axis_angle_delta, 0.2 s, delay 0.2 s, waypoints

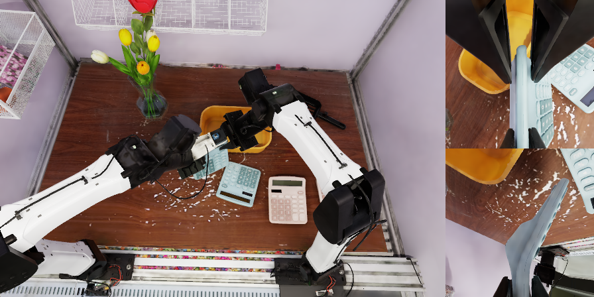R 312 -37 193, -7 61 -79, -83 -47 -29, 21. L 281 18 194, 47 -39 -79, -85 -45 -28, 14. Camera -19 -35 840, 44 -1 -90, 2 -100 2

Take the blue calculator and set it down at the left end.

right position: 0.1 0.0 0.0; rotation: -0.31 -0.83 0.45 0.9; gripper: 4.6
left position: -0.1 0.0 0.2; rotation: -0.08 -0.93 0.36 0.5; gripper: 0.0
